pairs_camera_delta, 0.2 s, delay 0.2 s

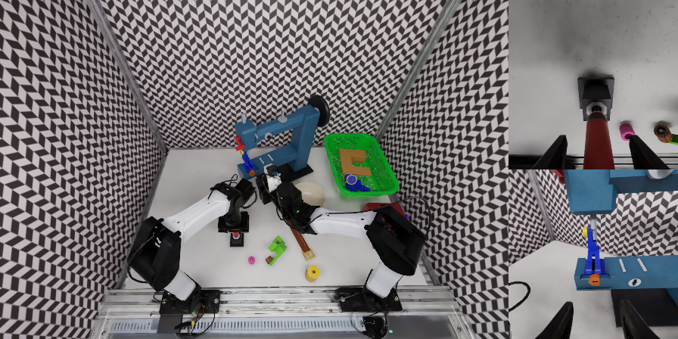R 36 36 835, -45 -55 71, 89 -36 28, 50. L -72 229 824, 1 63 78, 100 -1 -1, 57. Camera 884, -2 -63 -78

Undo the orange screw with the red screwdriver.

R: grip=-1 | L: position x=-1 y=+5 z=+3 rotation rx=-0.2 ry=+0.1 rz=-0.3 grip=+1
